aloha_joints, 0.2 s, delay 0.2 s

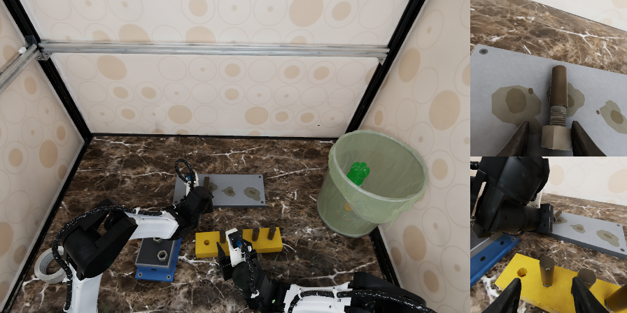R joints 66 74 14 39 40 13, 223 -62 117, 87 41 -27, 42 -91 -1, 55. L joints -40 118 61 18 -28 -38, 431 38 40, 83 -9 -55, 5 -97 25, 43. Camera -99 -63 881, 65 -2 -76, 1 -100 3
[-0.702, 2.058, 1.064, 0.314, -0.491, -0.658, 0.45, 1.158, 1.291, 0.245, 0.689, 0.694, 0.231, 0.58]

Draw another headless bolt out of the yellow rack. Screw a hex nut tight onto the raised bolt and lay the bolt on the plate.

[-0.715, 2.023, 1.074, 0.264, -0.477, -0.657, 0.45, 1.158, 1.290, 0.245, 0.689, 0.694, 0.231, 0.58]
